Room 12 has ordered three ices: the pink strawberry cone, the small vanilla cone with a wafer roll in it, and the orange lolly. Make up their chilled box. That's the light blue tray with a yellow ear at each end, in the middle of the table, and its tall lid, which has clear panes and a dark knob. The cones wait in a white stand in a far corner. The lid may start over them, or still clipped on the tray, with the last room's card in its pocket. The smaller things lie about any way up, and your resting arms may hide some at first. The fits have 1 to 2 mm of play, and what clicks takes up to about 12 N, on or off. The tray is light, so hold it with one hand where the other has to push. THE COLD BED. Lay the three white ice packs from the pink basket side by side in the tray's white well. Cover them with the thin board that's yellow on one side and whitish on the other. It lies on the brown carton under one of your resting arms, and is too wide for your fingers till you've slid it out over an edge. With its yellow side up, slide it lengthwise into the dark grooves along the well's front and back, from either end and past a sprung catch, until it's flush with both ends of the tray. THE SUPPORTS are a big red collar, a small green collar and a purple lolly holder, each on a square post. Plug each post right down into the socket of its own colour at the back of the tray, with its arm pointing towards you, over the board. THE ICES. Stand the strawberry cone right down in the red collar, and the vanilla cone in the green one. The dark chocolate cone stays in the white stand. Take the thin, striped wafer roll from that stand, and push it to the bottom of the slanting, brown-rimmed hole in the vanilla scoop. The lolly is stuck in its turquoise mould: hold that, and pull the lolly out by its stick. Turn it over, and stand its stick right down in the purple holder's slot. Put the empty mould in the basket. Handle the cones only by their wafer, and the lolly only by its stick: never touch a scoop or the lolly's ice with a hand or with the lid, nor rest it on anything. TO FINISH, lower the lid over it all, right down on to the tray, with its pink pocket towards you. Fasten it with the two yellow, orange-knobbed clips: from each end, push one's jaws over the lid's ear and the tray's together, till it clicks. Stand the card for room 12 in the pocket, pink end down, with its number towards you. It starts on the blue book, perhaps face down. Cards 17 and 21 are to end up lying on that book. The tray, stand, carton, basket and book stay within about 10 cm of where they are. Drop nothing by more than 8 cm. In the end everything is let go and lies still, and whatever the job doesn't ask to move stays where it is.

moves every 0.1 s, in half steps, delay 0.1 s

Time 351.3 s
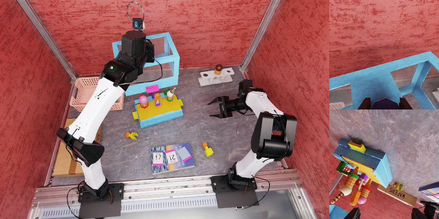C558 R550693368427565520514543411052 L477613398509528596600499491028

L516530487493492499490
L516530487493492502490
L514530486493492502490
L514530488493494502490
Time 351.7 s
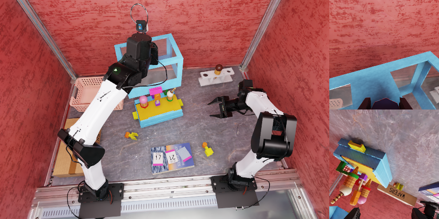C558 R550693368427565520514543411052 L479613396507528596600499493028

L513530490492494501490
L511530493492494501490
L512530492492494501490
L515528491494496501490
